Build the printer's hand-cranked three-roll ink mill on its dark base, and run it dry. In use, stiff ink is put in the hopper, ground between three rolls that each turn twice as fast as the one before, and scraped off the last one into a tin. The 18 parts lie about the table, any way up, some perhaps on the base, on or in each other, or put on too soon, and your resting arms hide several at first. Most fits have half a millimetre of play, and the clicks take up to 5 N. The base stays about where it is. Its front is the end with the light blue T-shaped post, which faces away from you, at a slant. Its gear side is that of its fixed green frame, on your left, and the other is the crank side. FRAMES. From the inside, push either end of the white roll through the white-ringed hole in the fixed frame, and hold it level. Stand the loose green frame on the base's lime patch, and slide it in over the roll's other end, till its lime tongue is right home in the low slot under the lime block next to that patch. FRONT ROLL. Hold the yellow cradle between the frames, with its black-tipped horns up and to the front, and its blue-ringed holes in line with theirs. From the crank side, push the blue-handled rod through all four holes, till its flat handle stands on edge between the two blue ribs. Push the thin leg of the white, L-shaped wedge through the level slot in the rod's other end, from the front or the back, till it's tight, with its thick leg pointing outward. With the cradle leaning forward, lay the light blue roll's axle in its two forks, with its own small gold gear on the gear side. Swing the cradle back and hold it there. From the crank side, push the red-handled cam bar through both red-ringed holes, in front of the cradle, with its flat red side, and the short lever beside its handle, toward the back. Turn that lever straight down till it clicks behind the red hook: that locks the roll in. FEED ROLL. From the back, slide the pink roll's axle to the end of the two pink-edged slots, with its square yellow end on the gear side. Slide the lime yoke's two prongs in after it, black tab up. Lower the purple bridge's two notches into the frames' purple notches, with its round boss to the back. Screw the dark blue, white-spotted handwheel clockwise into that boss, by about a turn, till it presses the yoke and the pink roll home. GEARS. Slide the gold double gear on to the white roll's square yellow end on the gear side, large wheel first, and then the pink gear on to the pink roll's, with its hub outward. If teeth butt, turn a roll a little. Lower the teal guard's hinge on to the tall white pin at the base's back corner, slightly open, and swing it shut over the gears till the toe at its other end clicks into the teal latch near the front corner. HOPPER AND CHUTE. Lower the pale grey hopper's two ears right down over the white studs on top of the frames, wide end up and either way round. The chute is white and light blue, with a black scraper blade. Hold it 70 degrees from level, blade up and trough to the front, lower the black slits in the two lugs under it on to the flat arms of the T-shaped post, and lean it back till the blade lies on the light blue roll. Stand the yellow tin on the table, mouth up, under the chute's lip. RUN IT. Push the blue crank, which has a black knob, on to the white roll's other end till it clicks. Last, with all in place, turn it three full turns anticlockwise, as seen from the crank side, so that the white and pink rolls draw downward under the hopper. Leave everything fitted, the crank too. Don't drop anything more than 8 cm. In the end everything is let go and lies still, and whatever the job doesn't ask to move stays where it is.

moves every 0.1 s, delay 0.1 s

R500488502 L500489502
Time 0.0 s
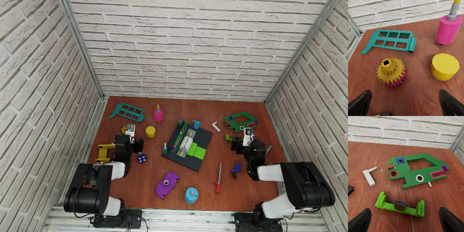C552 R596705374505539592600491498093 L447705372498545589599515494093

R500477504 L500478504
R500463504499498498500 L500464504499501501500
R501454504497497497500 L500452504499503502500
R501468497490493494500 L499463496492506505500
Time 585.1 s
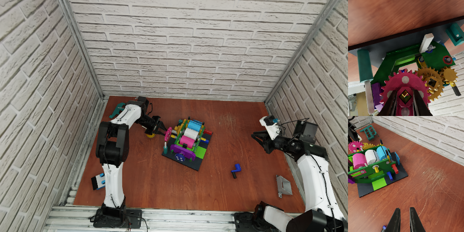C552 R591665353447554565577499563015 L493699374574567492538468587022

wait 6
L501501500
L502501499
L504501498
L505501497500501501490
L505501497
L505501497
L502501498
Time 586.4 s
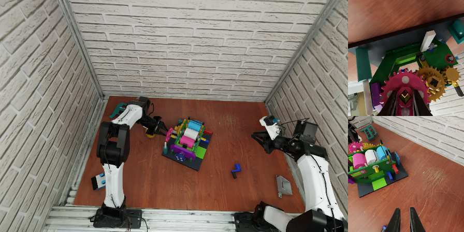C552 R591665353447554565577499563015 L494699373574567491539468586022

hold
hold
hold
hold
hold
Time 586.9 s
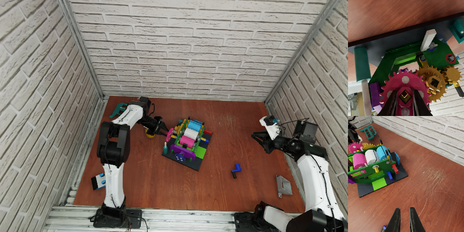C552 R591665353447554565577499563015 L495699373574567491539468586022

hold
hold
hold
hold
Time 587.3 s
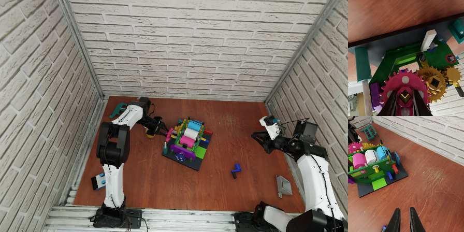C552 R591665353447554565577499563015 L495699372573567492539468586022

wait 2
L502500498498500501490
L505500497497500502490
L506500497496500503490
L506499497495500503490
L504499498499500501490
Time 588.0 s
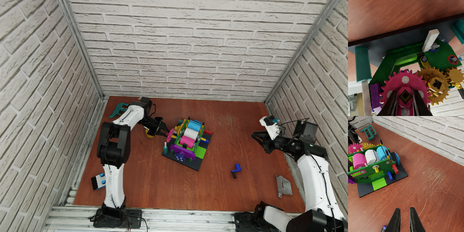C552 R591665353447554565577499563015 L496700372572569491540470587022

L503500498502500499490
L502501499
L502501500
L502501501
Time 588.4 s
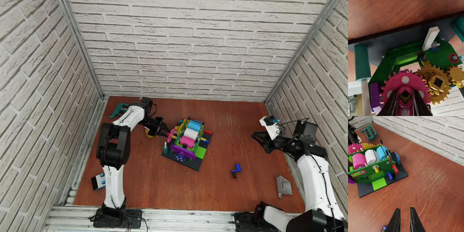C552 R591665353447554565577499563015 L496699371572569492540469586022

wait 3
L503501499497500501490
L505501497494500502490
L507501497496500501490
L507502497499499500490
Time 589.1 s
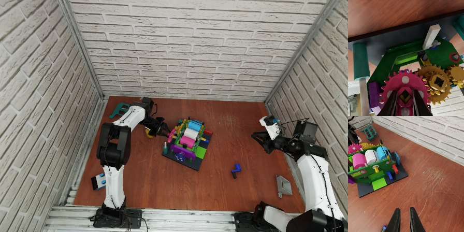C552 R591665353447554565577499563015 L497699371571570491540470586022

L508502497503500497490
L507502497508500495490
L507501497504500498490
L507501498498500501490
